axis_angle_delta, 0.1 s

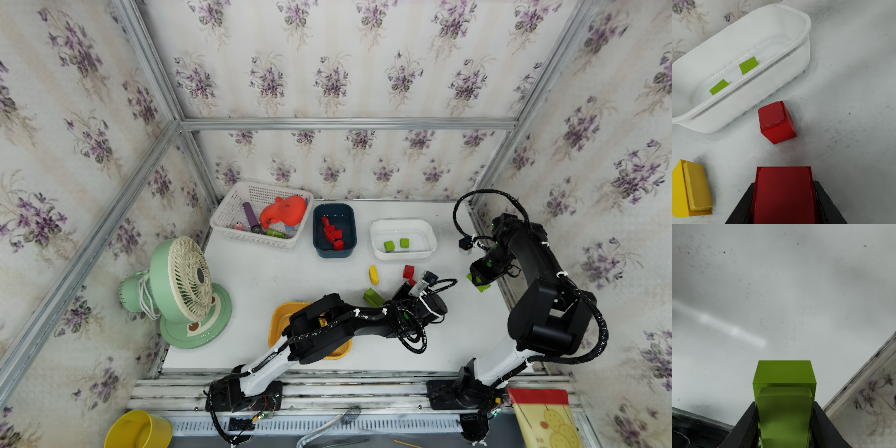R 289 -398 126, 0 0 -100, 46 -89 0, 31. L 295 -195 67, 83 -26 -49, -44 -84 -31, 31. Camera -123 64 889, 64 -1 -77, -1 -100 1

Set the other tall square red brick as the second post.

right position: 0.0 0.0 0.0; gripper: 0.0
left position: 1.6 -0.5 -1.6; rotation: -0.88 -0.20 0.43 17.9; gripper: 0.0
